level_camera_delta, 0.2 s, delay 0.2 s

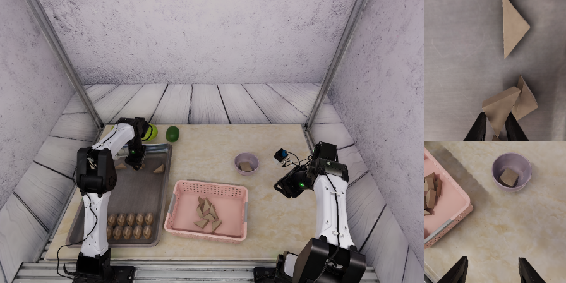R 238 697 429, -36 82 44, 78 1 63, 54. L -354 837 611, -16 99 -5, 6 6 100, 18. Camera 887, -1 74 67, 100 2 0

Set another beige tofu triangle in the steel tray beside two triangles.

R500500500500500500501 L500513500500500500498
